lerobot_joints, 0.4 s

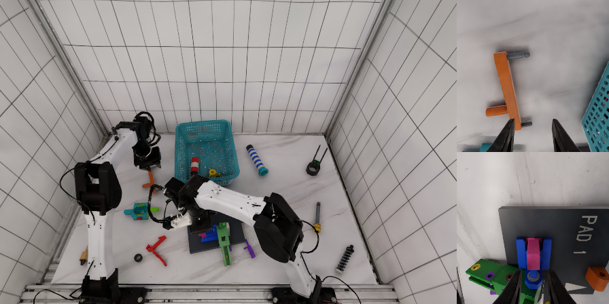R joints 59 117 99 -71 0 -43, 206 32 97, 0 0 -100, 98 21 0, 28. L joints -5 133 121 -72 5 -21, 475 252 81, 8 -11 -99, 27 -96 12, 37. Camera -123 -60 886, 65 0 -76, 0 -100 0
{"right_j1.pos": 58.6, "right_j2.pos": 117.2, "right_j3.pos": 98.8, "right_j4.pos": -70.7, "right_j5.pos": 0.0, "right_j6.pos": -43.3, "right_grip.pos": 29, "left_j1.pos": -4.9, "left_j2.pos": 133.4, "left_j3.pos": 121.1, "left_j4.pos": -71.6, "left_j5.pos": 5.3, "left_j6.pos": -20.9, "left_grip.pos": 39}

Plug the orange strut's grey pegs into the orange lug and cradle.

{"right_j1.pos": 58.6, "right_j2.pos": 117.2, "right_j3.pos": 98.7, "right_j4.pos": -70.7, "right_j5.pos": 0.0, "right_j6.pos": -43.3, "right_grip.pos": 30, "left_j1.pos": -3.9, "left_j2.pos": 136.1, "left_j3.pos": 122.0, "left_j4.pos": -74.8, "left_j5.pos": 0.2, "left_j6.pos": -24.6, "left_grip.pos": 40}
